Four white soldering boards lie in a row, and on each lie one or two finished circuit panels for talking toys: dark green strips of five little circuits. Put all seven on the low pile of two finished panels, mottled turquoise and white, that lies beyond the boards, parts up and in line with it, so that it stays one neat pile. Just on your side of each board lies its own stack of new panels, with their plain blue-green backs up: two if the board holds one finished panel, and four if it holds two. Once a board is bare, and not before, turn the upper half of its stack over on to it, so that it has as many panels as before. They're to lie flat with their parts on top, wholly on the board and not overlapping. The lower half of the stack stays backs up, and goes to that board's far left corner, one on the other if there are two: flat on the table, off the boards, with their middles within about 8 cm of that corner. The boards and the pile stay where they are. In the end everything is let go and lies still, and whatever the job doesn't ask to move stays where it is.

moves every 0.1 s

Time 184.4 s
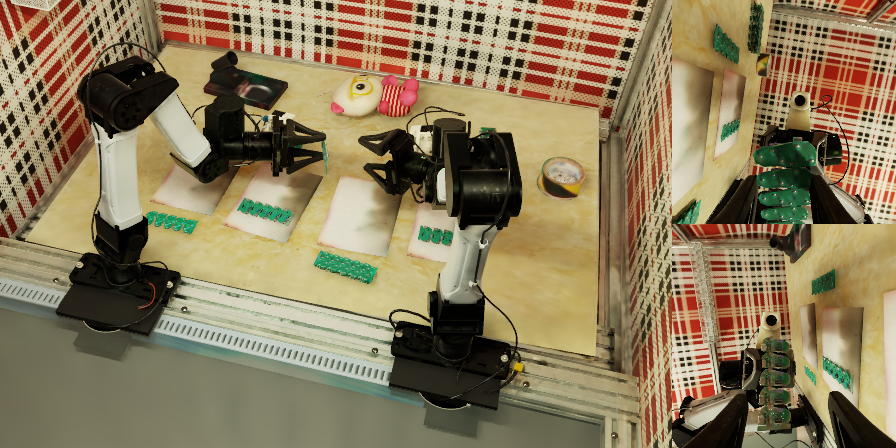C547 R512728509421521558516598487057 L494729513599508508507401515036

R487479496503496512500 L505478504506500492500
R487479496504496510500 L504481503506500494490
R486481496503495510500 L503488502504500496490
R485482496503495510500 L501495501502500498504
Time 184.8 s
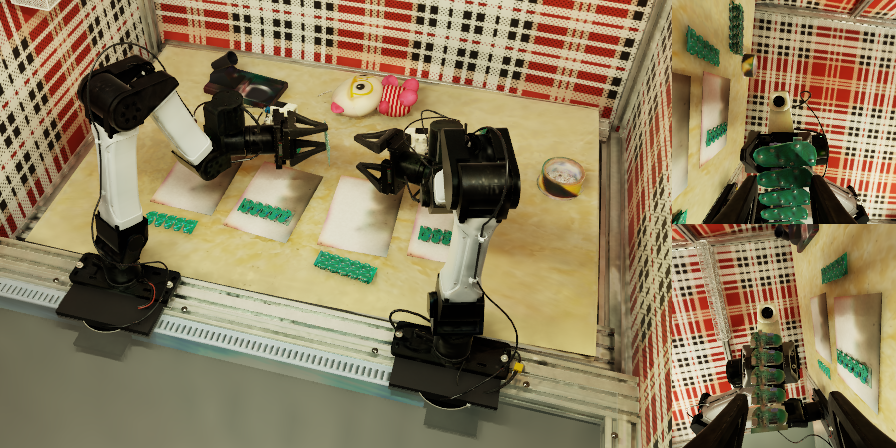C547 R509727508418516555507598483057 L495724514600502508501401511036

R487483496504496509500
R491483496505497506500 L500501501500500500490
R494483496507498504500 L500503501
R495483497508498503500 L500503501499500501504
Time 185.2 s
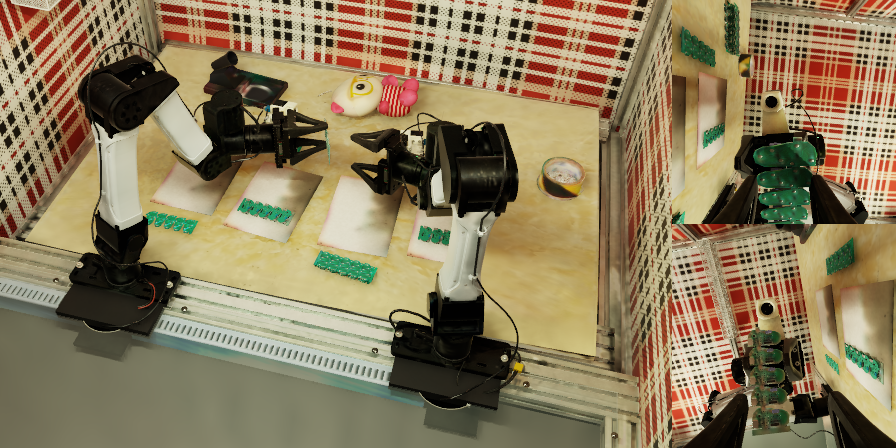C547 R507726508416513553502598481057 L495723514600501508500400510036

R496485497508499502500 L500503501
R496486497507499501500 L500501500500500501490
R496488497506499501500
R498489498505499501500 L500502500500500501504
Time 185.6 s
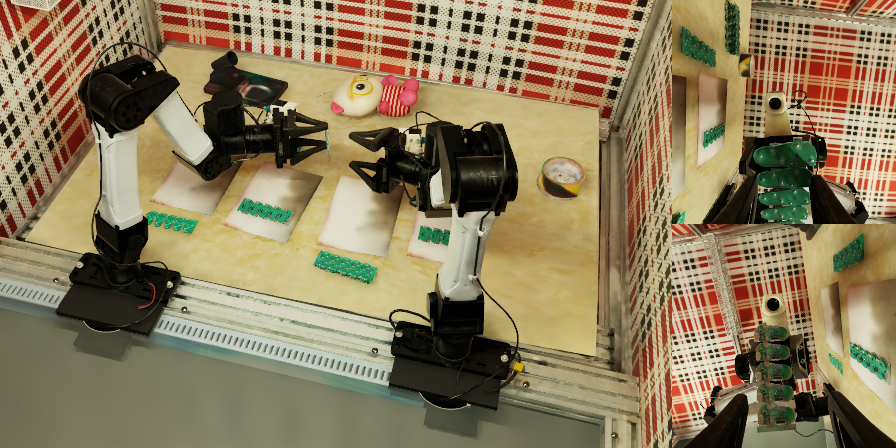C547 R506725508415510552501599484057 L495723514600501508500400510036

R499491499505500500500
R500493499503500500500 L500502500500500501490
R500496500
R500498500 L500501500500500500504
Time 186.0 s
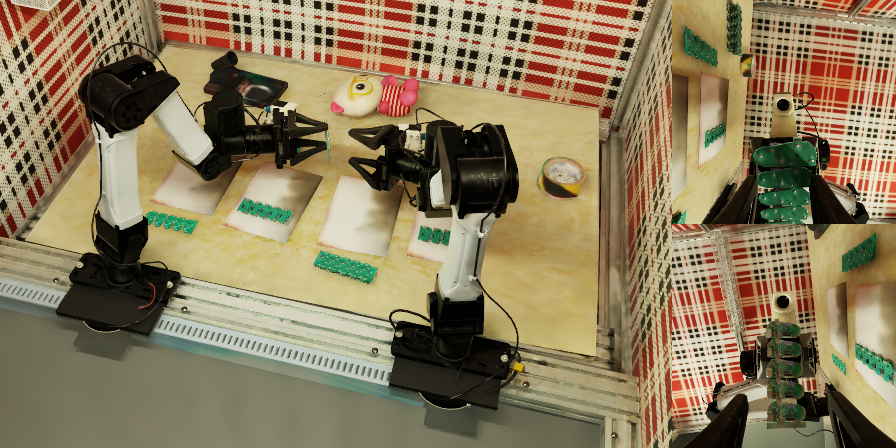C547 R506723507415508552501599487057 L495723514600502508501401510036

hold
L500500500500500500490
hold
R492501496500499500500 L500500500500500500504
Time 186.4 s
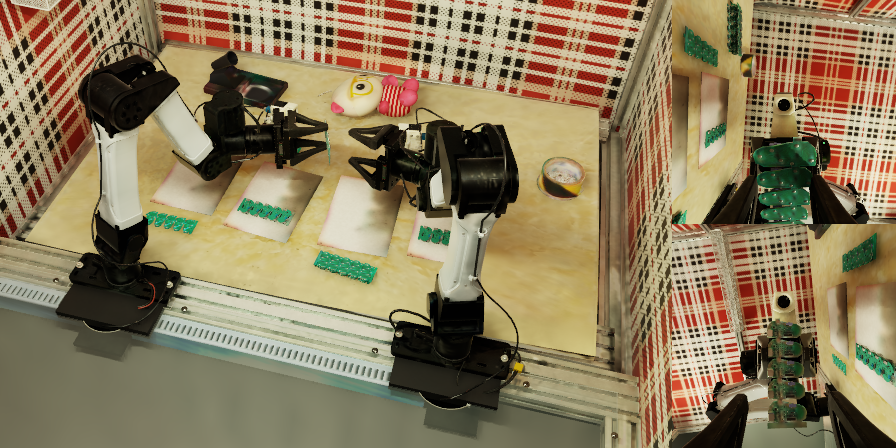C547 R506722507415508552501599487057 L495724514600502508501401510036

R486501493
R483500492501499500500 L500500500500500500490
R491499497
R494498501
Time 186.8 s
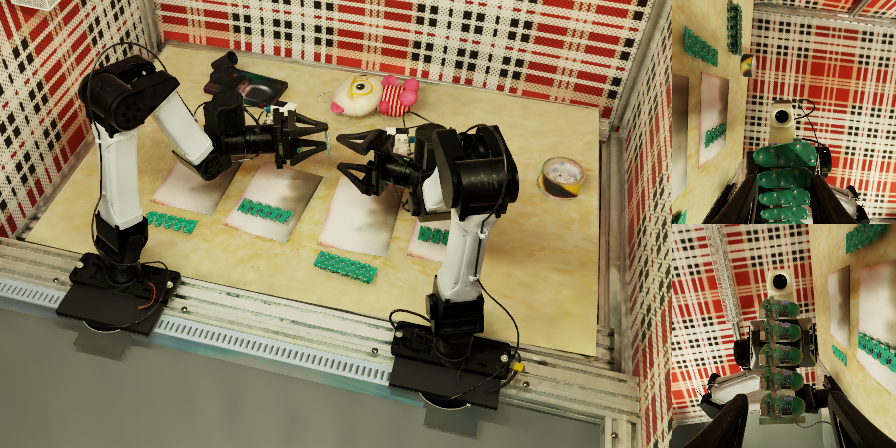C547 R500723504413508548502599487057 L495724514600502508501401510036

R495498503 L500500500500500500504
R493499502
R493499502 L500500500500500500490
R496499503
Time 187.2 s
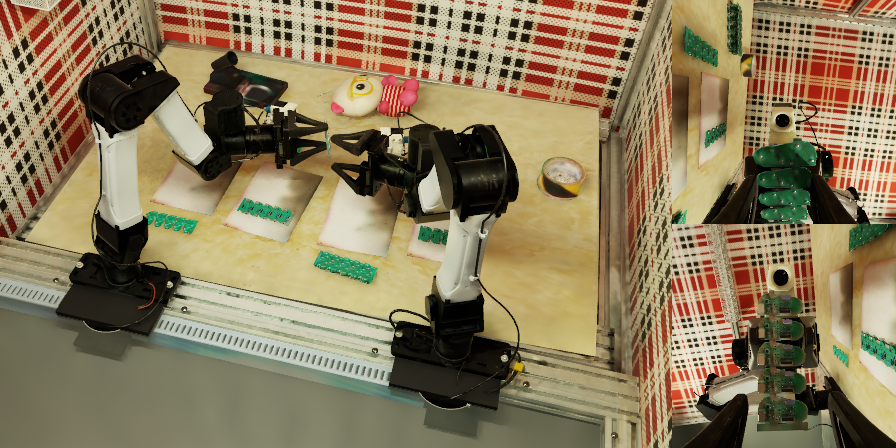C547 R497723503413508549502599488057 L495724514600502508501401510036

R496499503
R495499503
R496499503
R498499503
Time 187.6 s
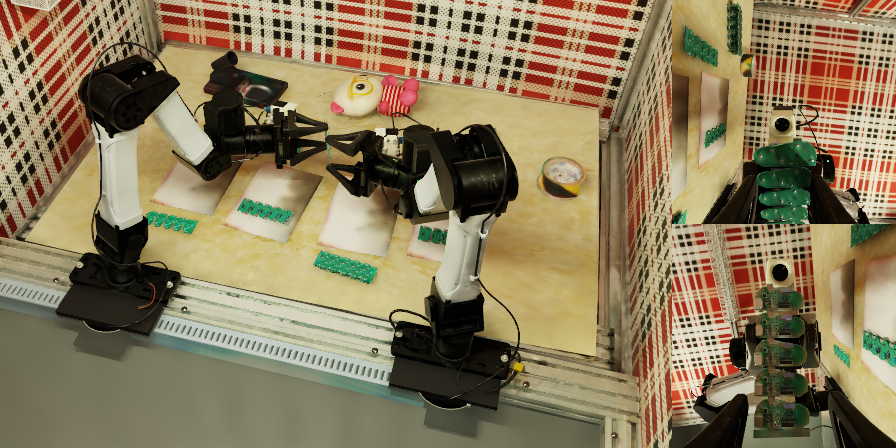C547 R495723503413508549502599488057 L495724514600502508501401510036

R501499504
R502499504
R502499503
R502499503
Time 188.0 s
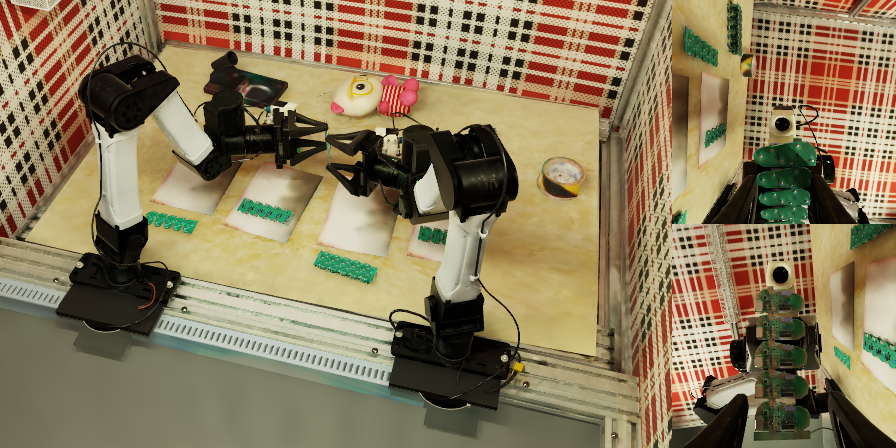C547 R495723503414508550502599488057 L495724514600502508501401510036

R501500503
R501500502
hold
hold
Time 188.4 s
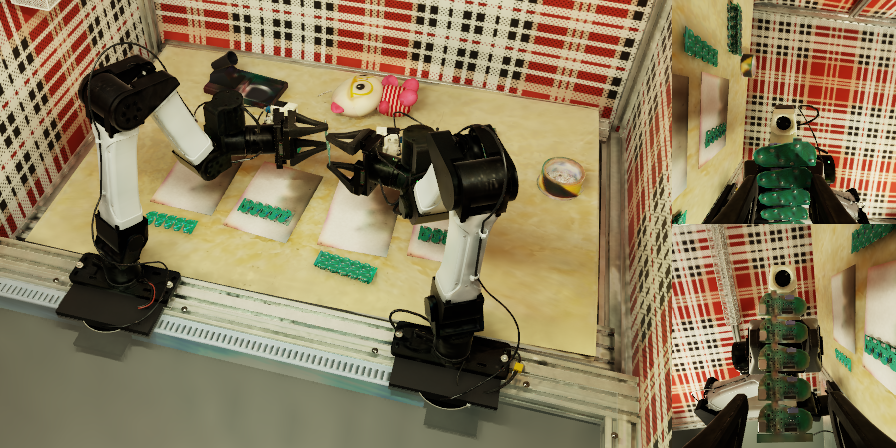C547 R496722504414507551502599488057 L495724514600502508501401510036

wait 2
R500501500499499500491
R500501500499499500491
R500501500500499500489
R500501500500499500493
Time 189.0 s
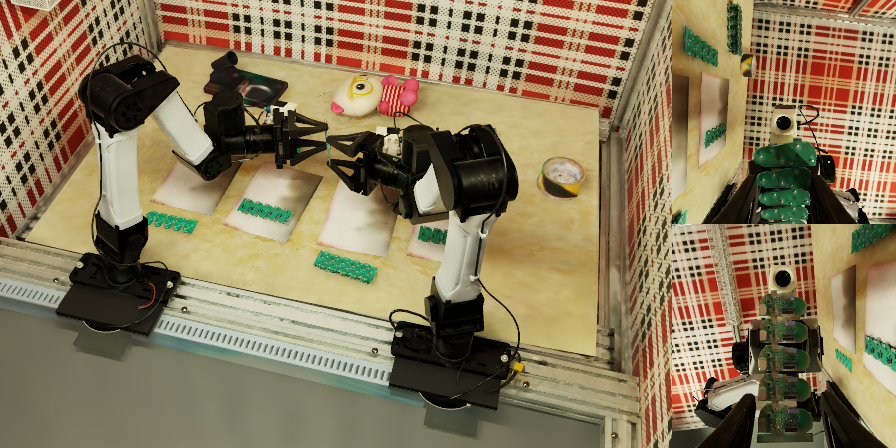C547 R496722504414507551501599488044 L495724514600502508501401510036

R500501501500500500492
R500501501499500500495
R500501501500500500493
R500501501500500500495
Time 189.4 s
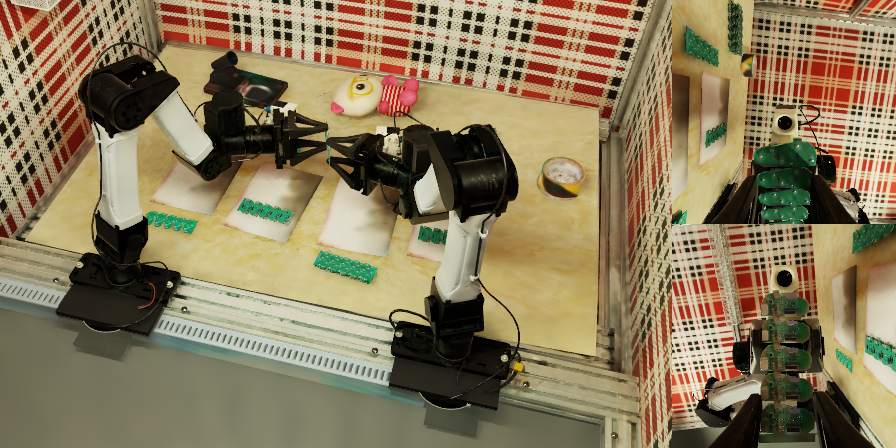C547 R496722504414507551501599489036 L495724514600502508501401510036

R500502500499500500492
R500502500499500500492
R500501500499500500493
hold
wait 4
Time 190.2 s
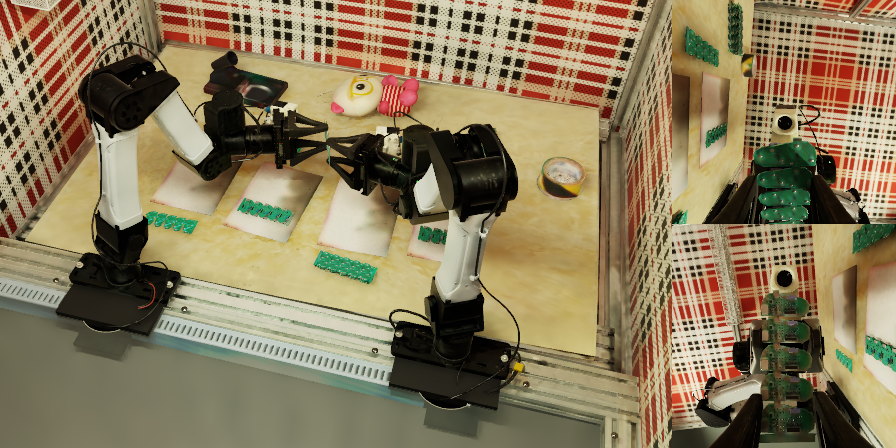C547 R496722504414507551501599489036 L495724514600502508501401510036

L500499500500499500523
L500499500501499500523
L500499500500499500516
hold
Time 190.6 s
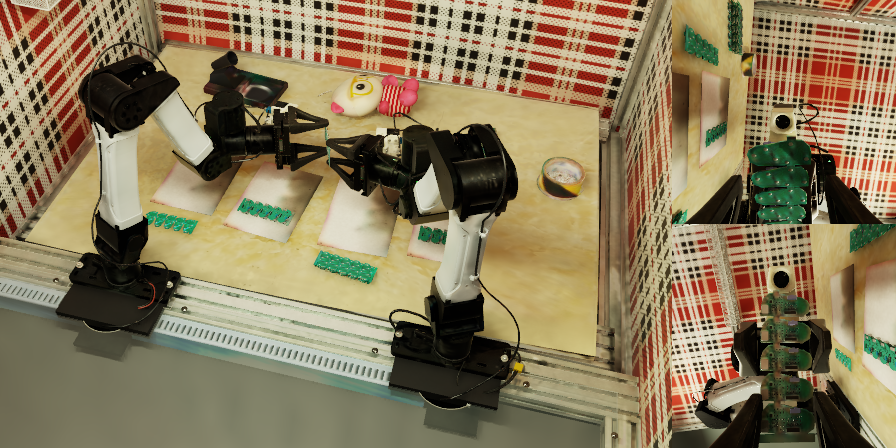C547 R496723504414508551501599487036 L496724513600502507501401510058

L498499502
L497499501
L490499500
L483499499
L475499497503499501500
L470498497506497503500
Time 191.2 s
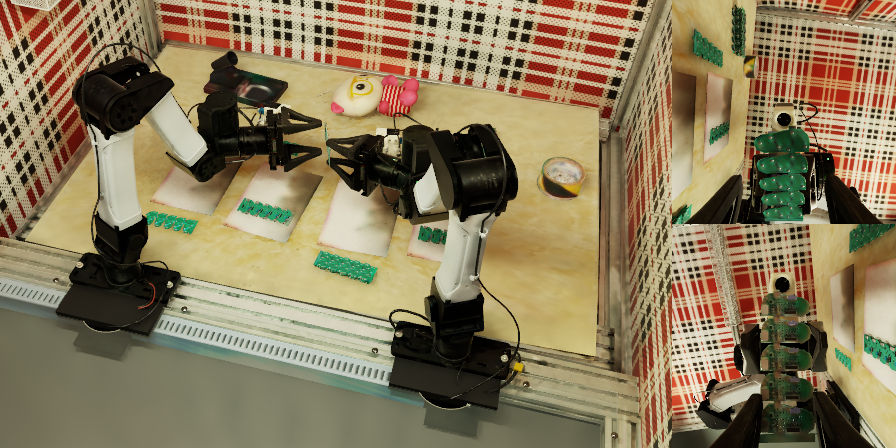C547 R496723504414508551501599487036 L491724514599503510502401510058

L470498494511496508500
L471501492515494512500
L471506493517493517500
L470515495516492521500
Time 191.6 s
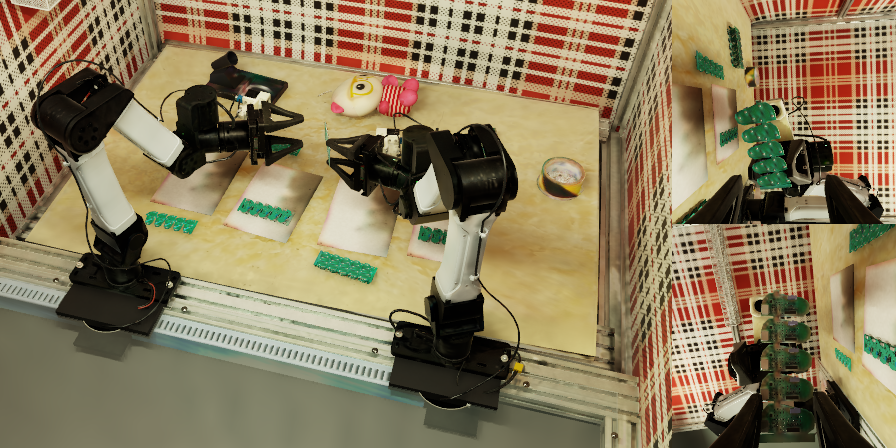C547 R496723504414508551501599487036 L483718511599506516507401492058

R503501504504498497490 L470523497515491524500
R506503507506496495490 L469527497514492526500
R494507511510492490490 L469531496513493528500
R481511513512489486490 L468532495512494529500
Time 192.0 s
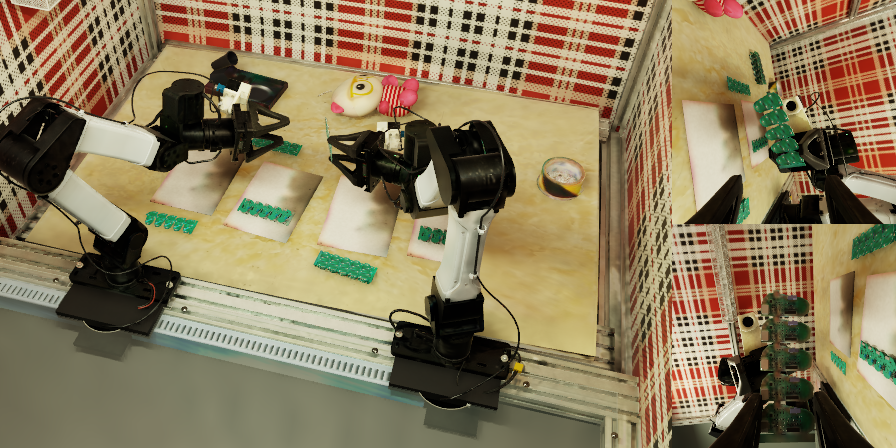C547 R496723507413509548507600494036 L475718510594520526526407474058

R470514511514486483490 L468530494512496529500
R464517508515484481490 L468526495512497529500
R464520506515484480490 L468521496513499529500
R465522506514485479490 L469518495513500529500
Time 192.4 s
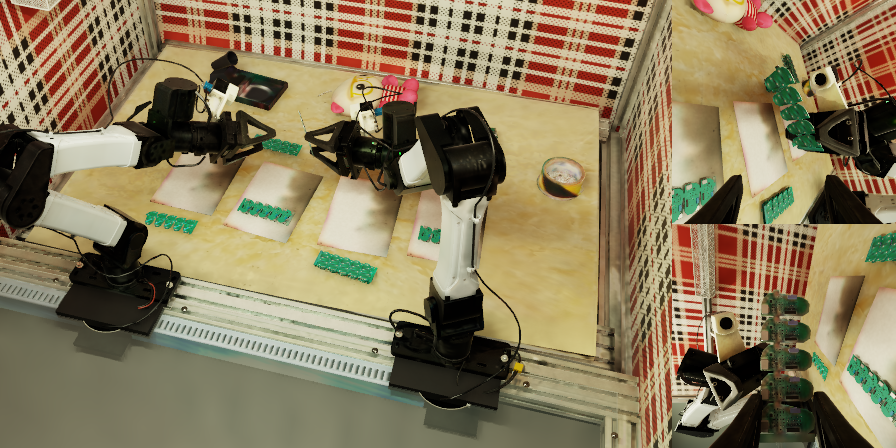C547 R485724512409517537523597513036 L466722509587537533548421462058

R465523506514486479490 L469518493512502530500
R466524506514486479490 L468518492511503530500
R467525507514486479490 L467518492510505530500
R468527507514487479490 L467517491510506530500
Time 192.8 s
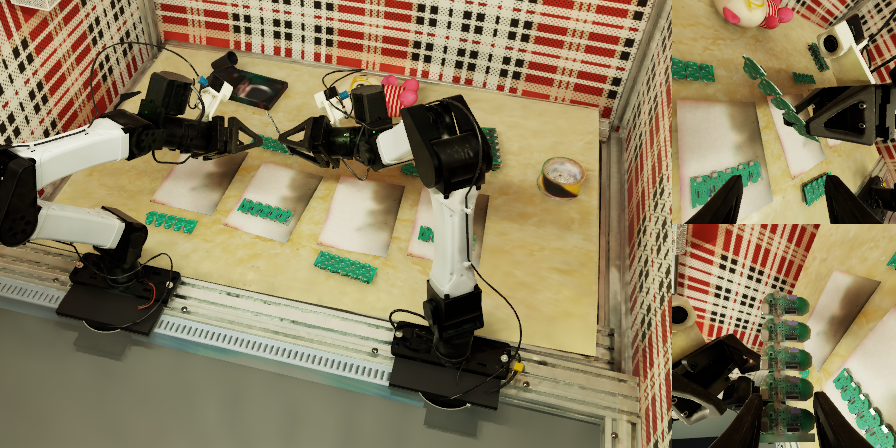C547 R473727515408528527536587533036 L458724507577552537564441450058

R468527507514487478490 L467516490509507530500
R468527506514487478490 L467514489508509530500
R469527506514487478490 L467513489507510529500
R470528505514487478490 L467513489507512529500
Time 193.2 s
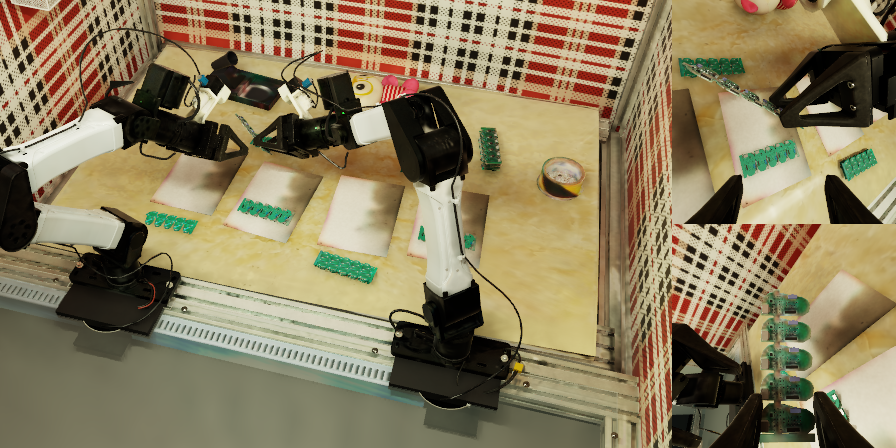C547 R461731519411540520544572553036 L450726506564566538572465440058

R471530504513487477490 L467513488505513529500
R471530504513487477490 L467513488504514529500
R472530504513487477490 L467512488503515528500
R473531504513487477490 L468512487502516527500
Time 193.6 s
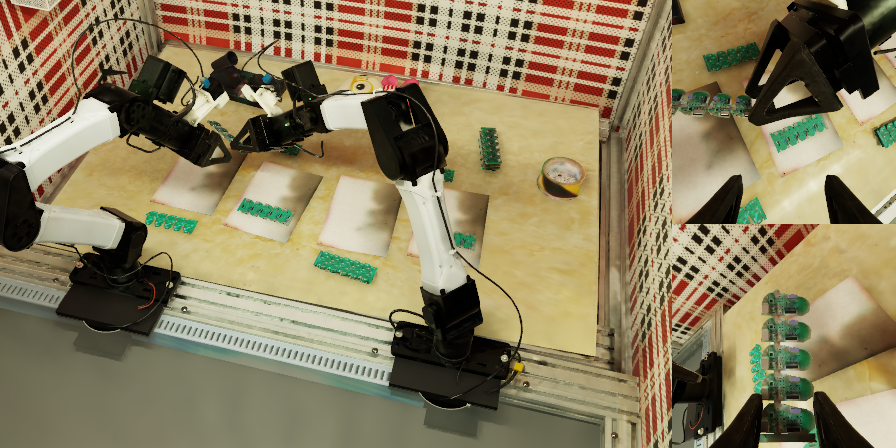C547 R449735522417553516547553571036 L442726504552577537569488428058

R474532503513487476490 L468513486500518527500
R474533503513487476490 L468511485499519526500
R476535502513487476490 L468510485498520525500
R477536501513487476490 L469509485497520525500
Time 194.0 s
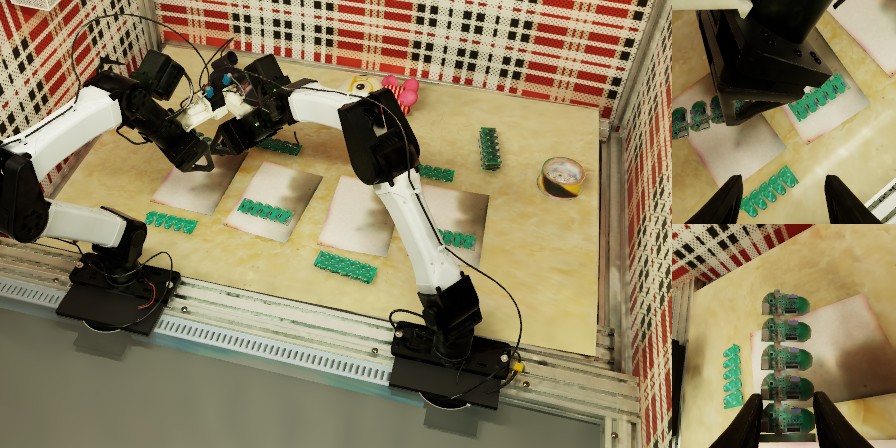C547 R439739525424563516545533583036 L435728503540586532559503419058

R481540500512487476490 L470509484495521524500
R486541499510488477490 L472508485495520521500
R494538497507491480490 L476507486495516517500
R502537495505492482490 L477506485494515515500
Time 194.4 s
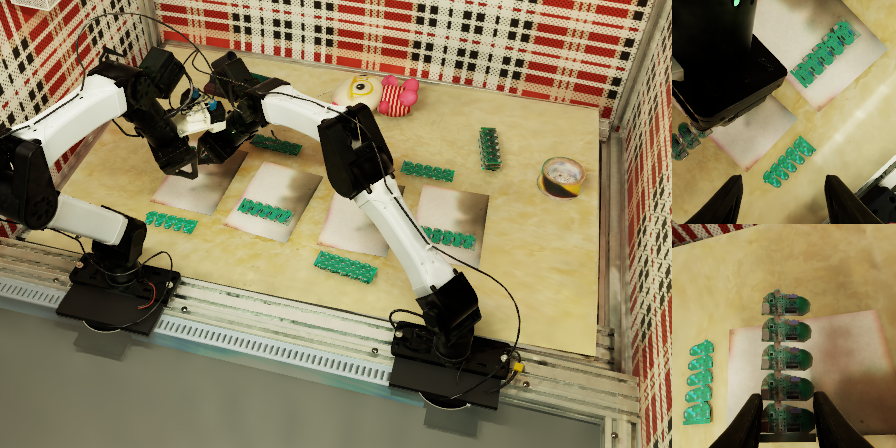C547 R430748527435574517537511592036 L428731501525594523540512409058

R506533494504493484490 L480504486494514513500
R505529495504494486490 L481503487494513512500
R503526495503495489490 L483504487494511511500
R502521494501496492490 L484503487493510510500
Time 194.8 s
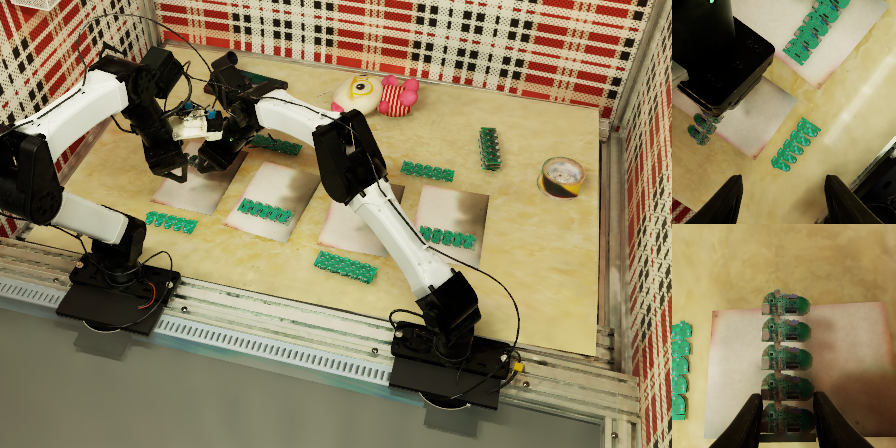C547 R430753527442579519533502594036 L424731500518596519527514405058

R502517494500498494490 L484503488493510509500
R502513495499499495490 L485503488493510509500
R502511495498499496490 L485503487493510509500
R501511494498499497490 L486502487493509508500
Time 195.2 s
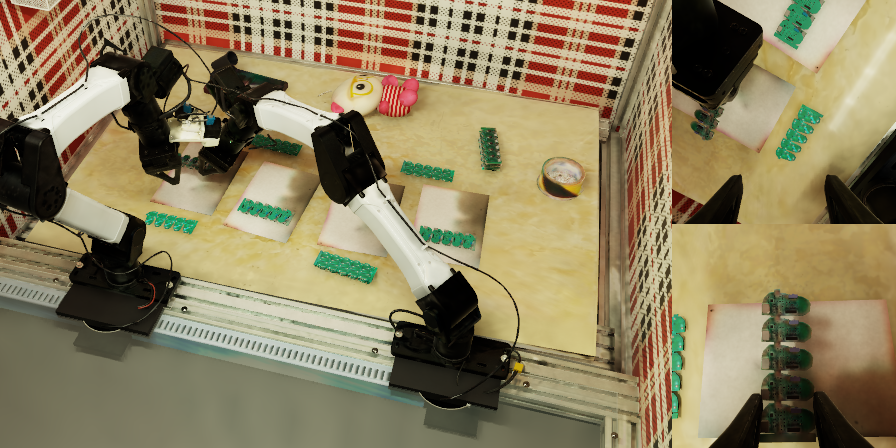C547 R431754527443580519532500595036 L421732500513598516517514402058

R501512494497499497490 L488501488493506506500
R501513494497500497490 L491501489494503504500
R501511495497500498490 L493501489494502503500
R501505497 L494500489495501502500
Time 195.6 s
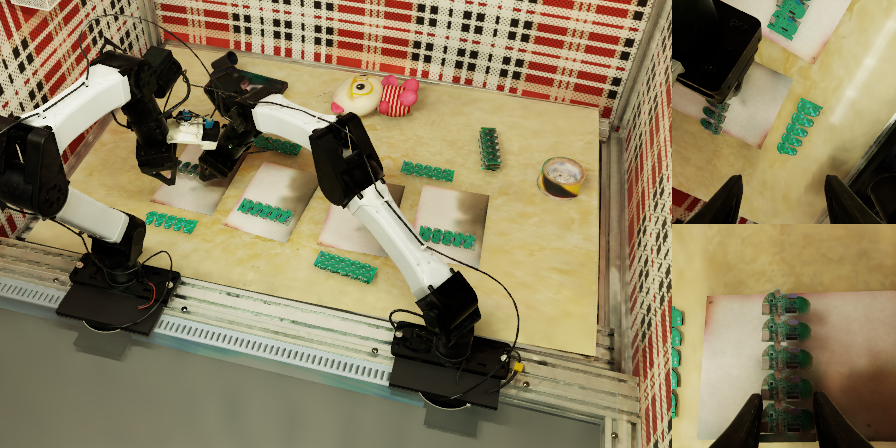C547 R431757526445582517531501595036 L420732500511598514512513402058

L494500490495500502500
R500498500 L494500490495499502500
R500498500 L495500491495499502500
R500498500 L497500493496500501500
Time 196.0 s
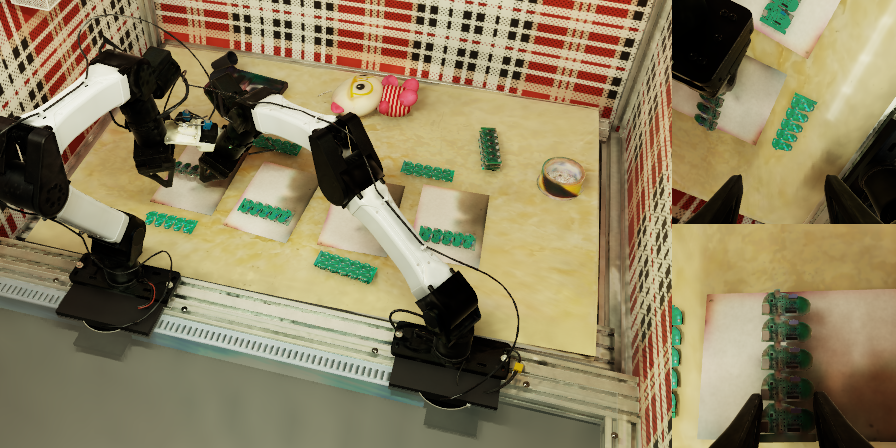C547 R431757526446582517531501595036 L419732498510599511512510401058

R500498500 L498501496
R500498500 L500501498
R500498500
R500498500
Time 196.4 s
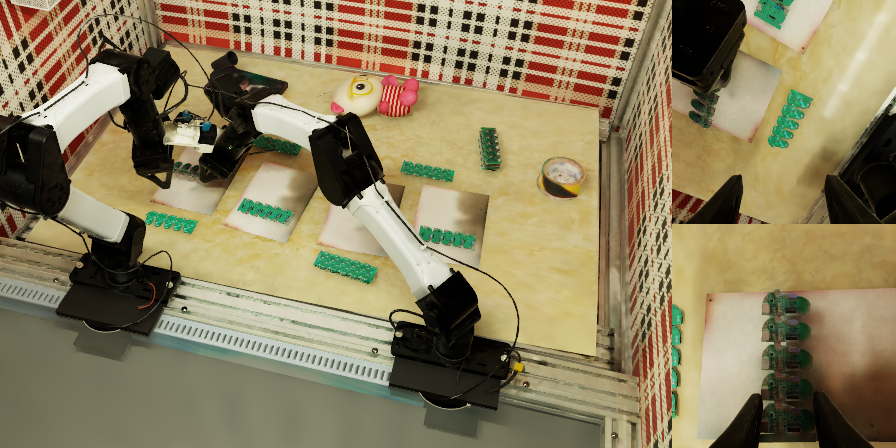C547 R431758525446582517531501595036 L418732497509599510512508401058

R500497500
R500496501
R499495501
R499495502
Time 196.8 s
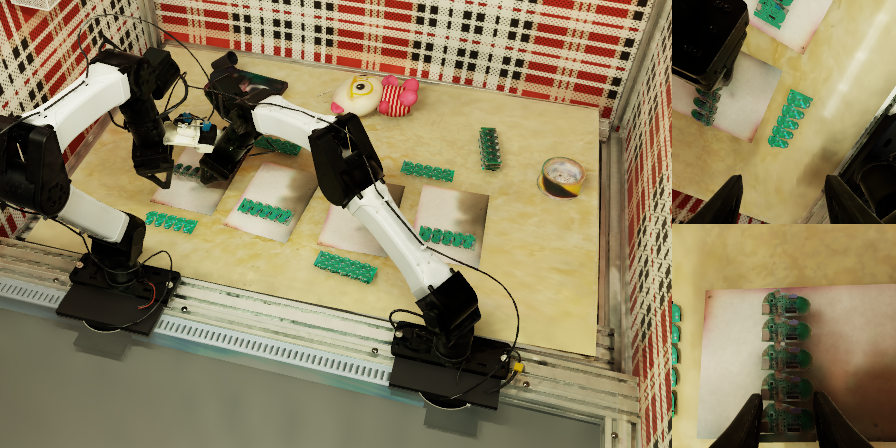C547 R431758525446583516531502595036 L418732497509599509512508401058

R499494502
R499495502
R497501504 L498501501500504501500
R495508507 L496502502499508503500
R495512507 L493516502498513504500
R496517506 L491530502497516505500
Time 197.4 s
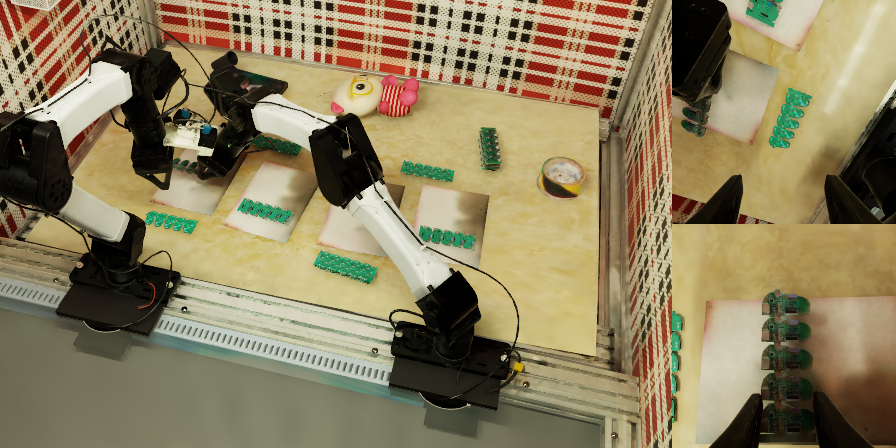C547 R430756527444581518531500595036 L418734497508599507504507400058

R499525502 L490537502497516505500
R500527501 L490542502498517506500
R501528500498500498490 L491543506500518506500
R502528499498500497490 L491539507501516506500
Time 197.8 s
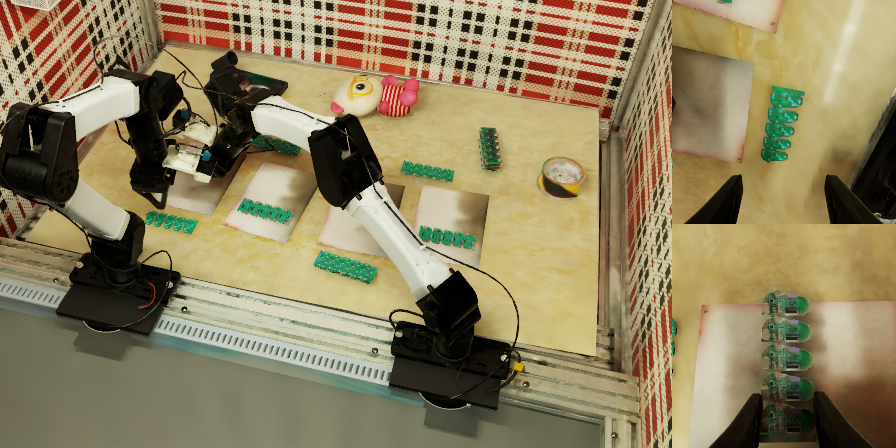C547 R429758527443580519531499595036 L415747496504600500488500401058

R502526498497500497490 L492535508501514505500
R502523499497500497490 L492531508502513505500
R502522499498500497490 L494521507502510504500
R502521499498500498490 L494513504502506503500
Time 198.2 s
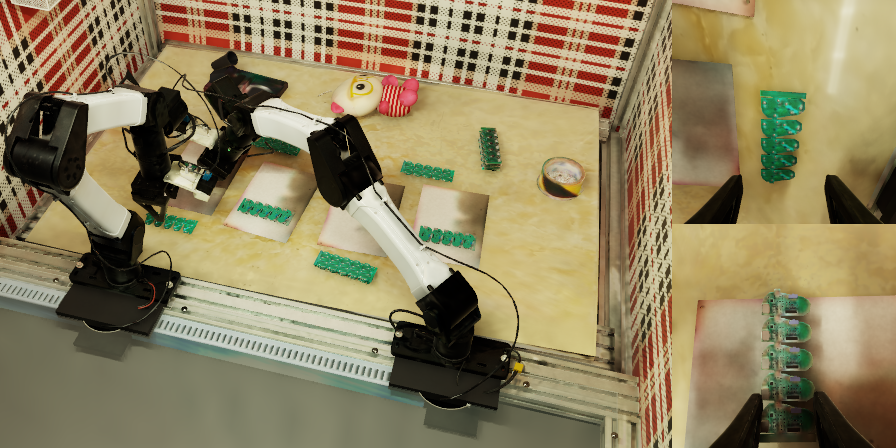C547 R429759527444581519531500595036 L414755498501600499477499403058

R502519500498500498523 L495505504502503502500
R502518499498500498523 L495504501
R502515499498500498516 L494504498
R501507499 L494504498
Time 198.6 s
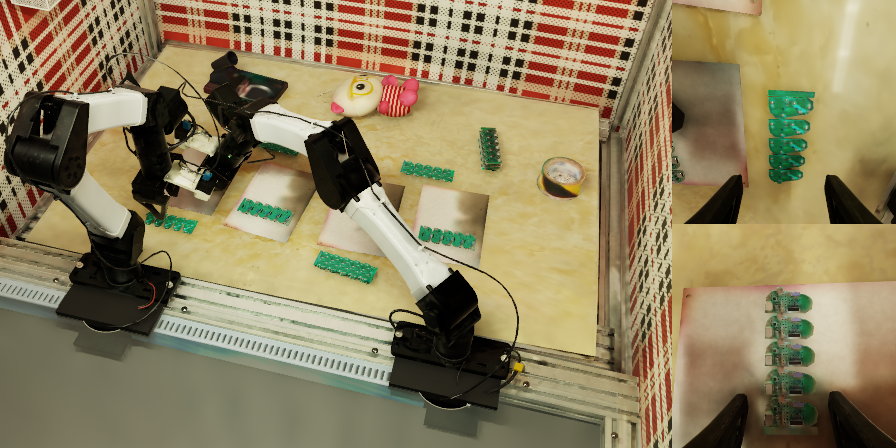C547 R430764527445582517531501595057 L414755499501600501475501403058

R501498501 L495504497
R500497500 L497502498
R500484500 L498501499
R500471500
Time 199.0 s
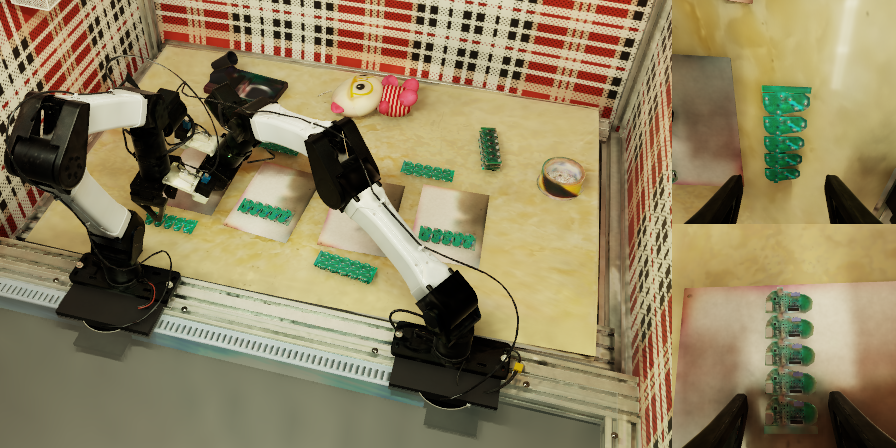C547 R430763527445582517531501595058 L413756498499600500475500403058

R509464503499500498500
R519466504498501495500
R534482493495501491500
R548498484493502488500
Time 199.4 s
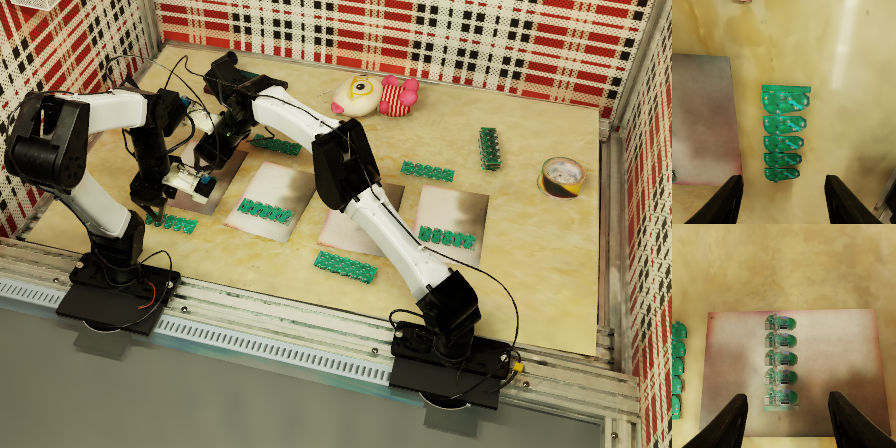C547 R432754528446583517532501595058 L413756498499600500475500403058

R554503478492502486500
R548481480498502491500
R538463485504501495500
R536461484505501496500
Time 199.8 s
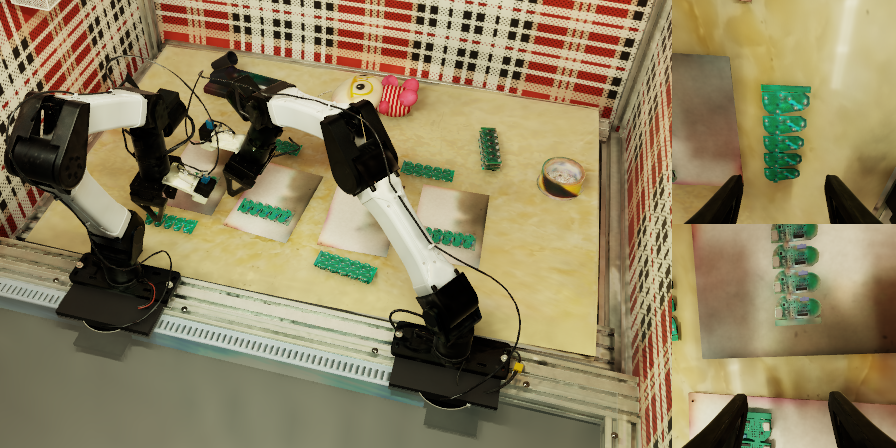C547 R449758518460591508535507594058 L413756498499600500475500403058

R535465484505501496500
R537475482504501495500
R539481479502501493500
R538483478502501493500
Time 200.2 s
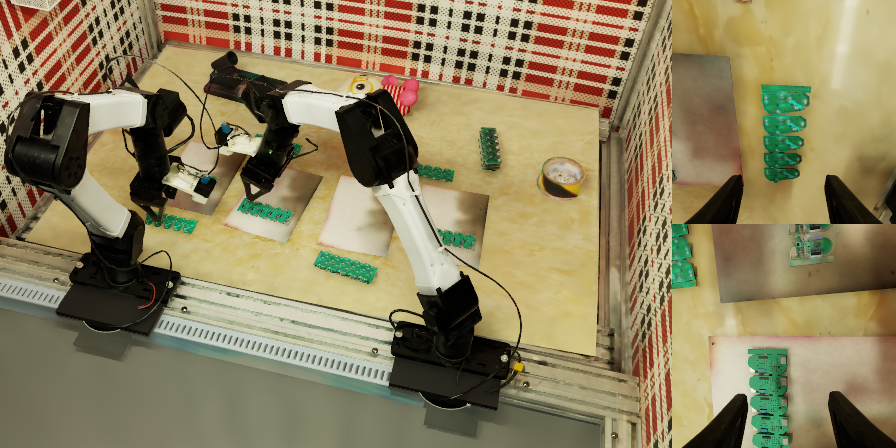C547 R460755510466594507536506593058 L413756498499600500475500403058

R537482477503501493500
R538482475503501493500
R537481475503501493500
R537482475502501493500
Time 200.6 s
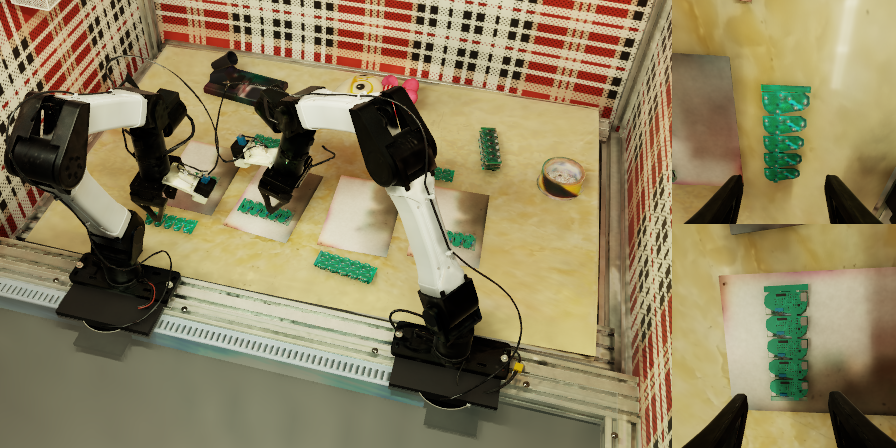C547 R470754501473596505537505593058 L413756498499600500475500403058

R537484475502500493500
R538487472501500492500
R539489469500500491500
R539490468500500490500
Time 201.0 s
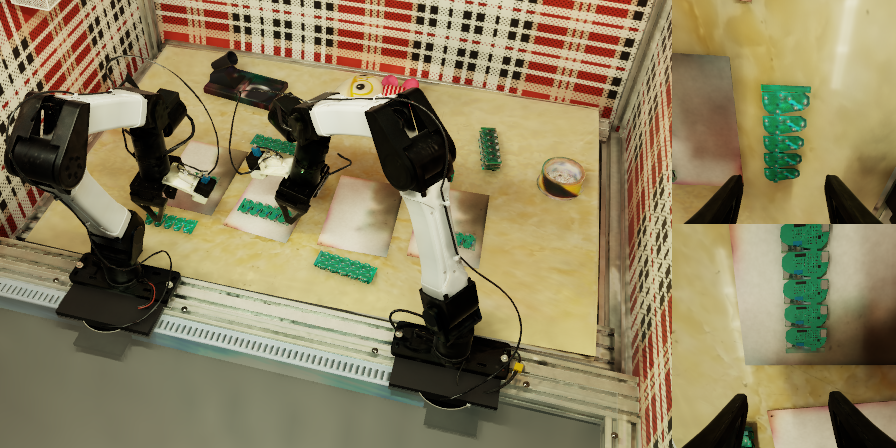C547 R480754492480598504538504592058 L413756498499600500475500403058

R539490466499500490500
R539491464499500490500
R538492463499501490500
R536493463499501490500
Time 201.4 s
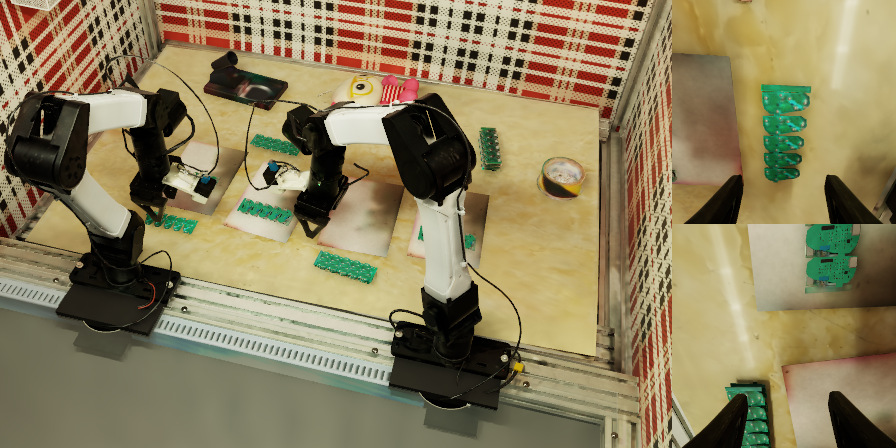C547 R491753483488599503539502592058 L413756498499600500475500403058

R531493466499500491500
R526494469499500492500
R523494474499500493500
R520494477499500493500
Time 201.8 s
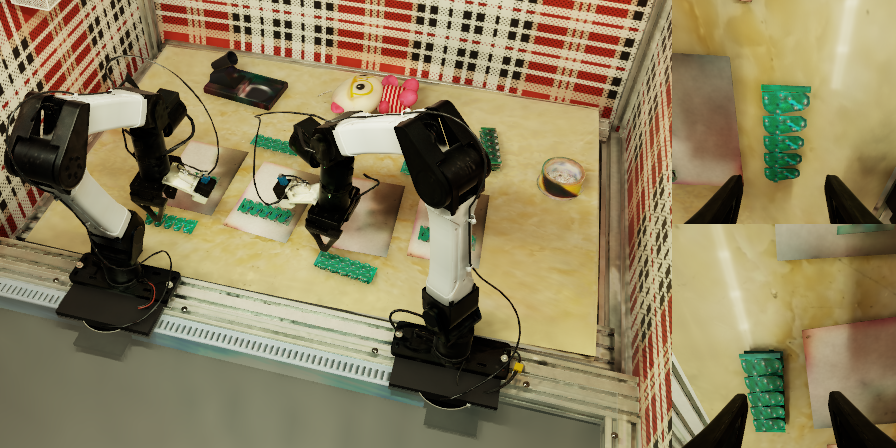C547 R496753475493600501539501592058 L413756498499600500475500403058

R516494484500500495500
R514494485500500495500
R513495485500500495500
R512495484500500495500
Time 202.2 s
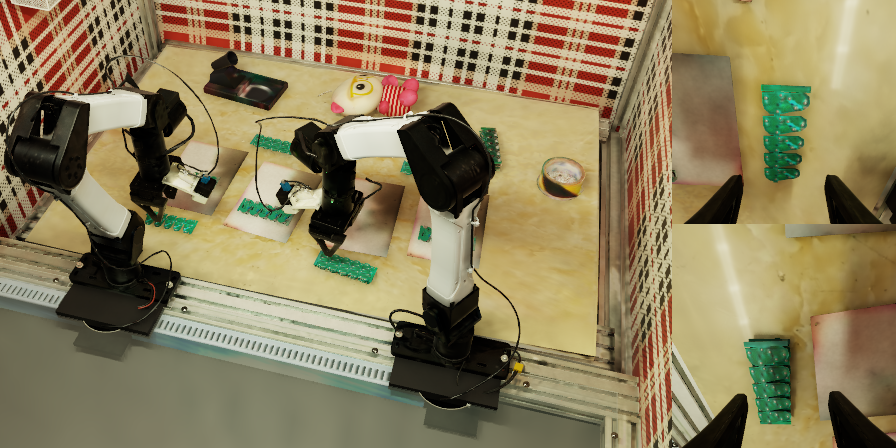C547 R498754473496600501539501592058 L413756498499600500475500403058

R512495483500500495500
R513495484499501496500
R513495484499501496500
R513495487500500496500
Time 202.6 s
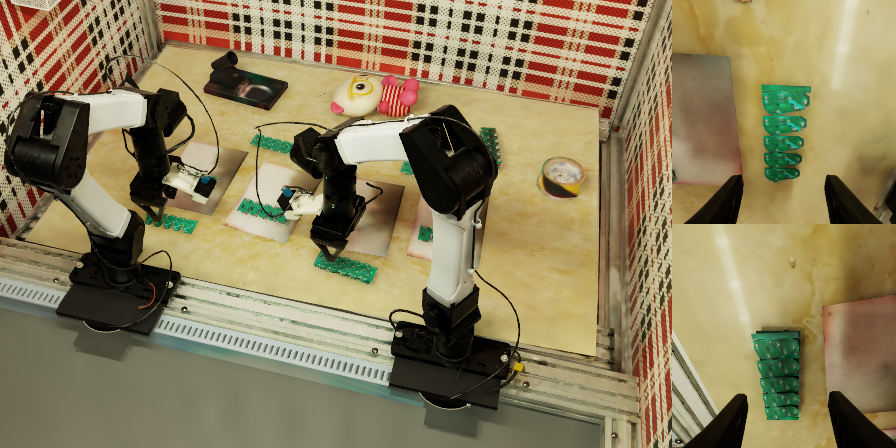C547 R499754470498600500540501592058 L413756498499600500475500403058

R511494489500500496500
R510494491500500497500
R509493492
R509493492
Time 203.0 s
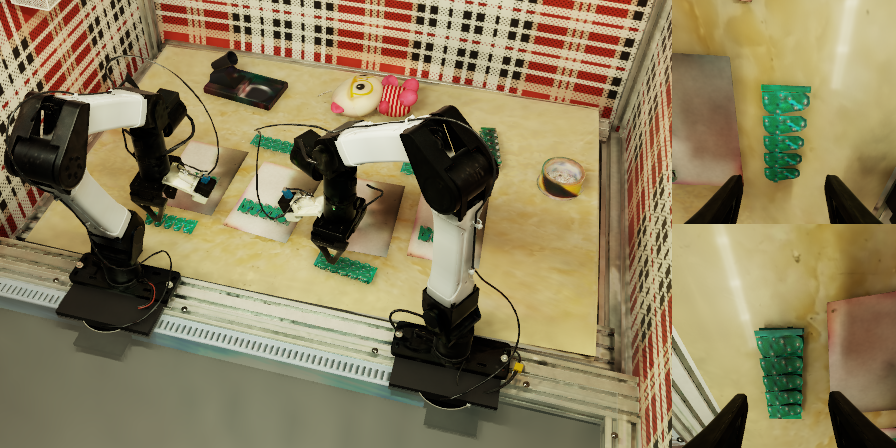C547 R500754469498600500540501592058 L413756498499600500475500403058

R509493492
R508494493
R505497495
R503500497
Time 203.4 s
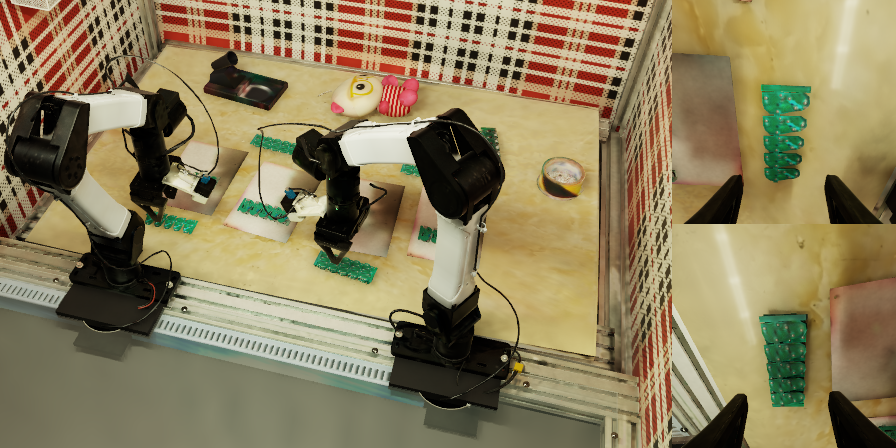C547 R501753467500600500540500592058 L413756498499600500475500403058

R502501499
hold
hold
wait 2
R495509503500499500500 L501509500500502500500
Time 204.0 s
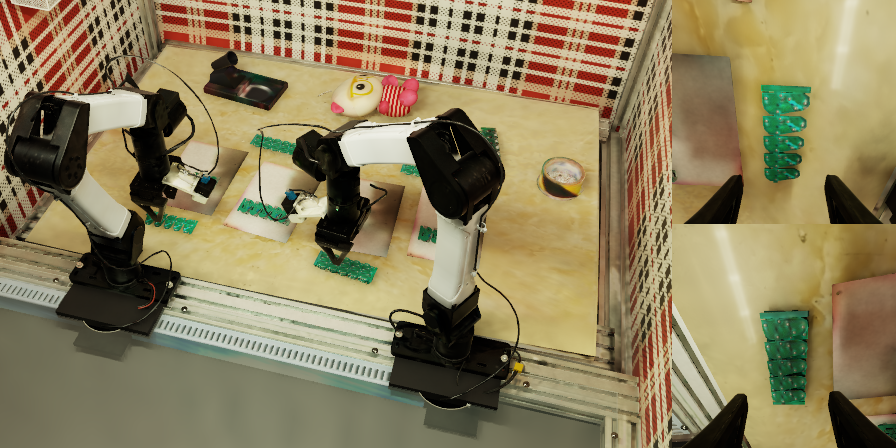C547 R502753467500600500540500592058 L413756498499600500475500403058

R492516504500498500500 L501516500500503500500
R489521505 L502520501500504500500
R490522504 L503518504501504500500
R492519505501498501500 L504515507503504499500
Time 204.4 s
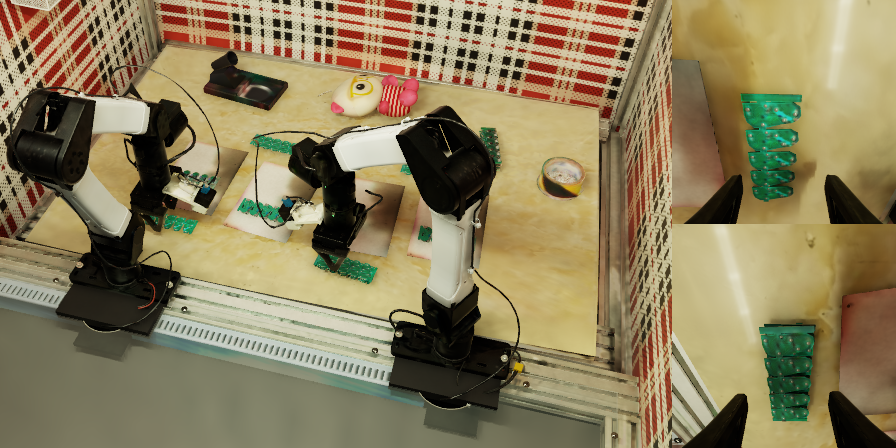C547 R500758467501600499538501592058 L412762496498600498474497404058

R494516505 L504512508503503499500
R494514504 L503511507503502499500
R495512504 L503508506
R495511504 L503508505
